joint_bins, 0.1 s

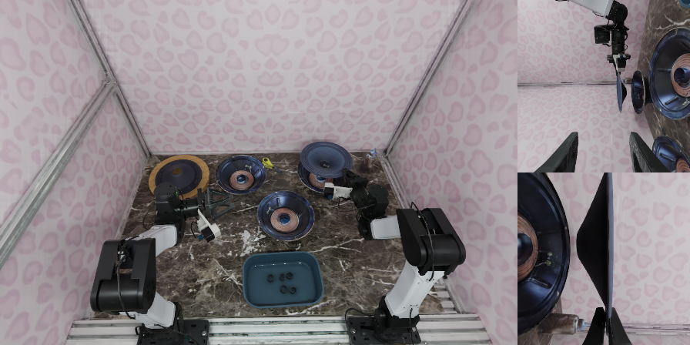R joints 0 105 38 65 -11 -91, 484 -271 175, 98 20 -4, 4 2 100, 2. L joints 1 89 37 50 81 92, 320 145 237, 17 -98 0, 0 0 -100, 49. Camera -118 65 906, 64 -1 -77, -2 -100 0

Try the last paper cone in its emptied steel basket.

127 121 124 125 108 127 0 128 128 128 128 128 128 145
